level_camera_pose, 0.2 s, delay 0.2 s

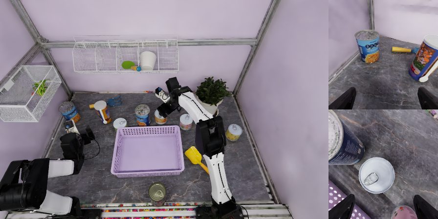R 12 761 633, -30 89 35, 71 -3 70, 89. L -442 761 491, -32 29 90, 94 -5 34, 89. Camera 874, 0 77 64, 100 0 0
R503690408470589535571497570089 L390690373468529590594495534089

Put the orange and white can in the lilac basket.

R501692408469590531569499572089
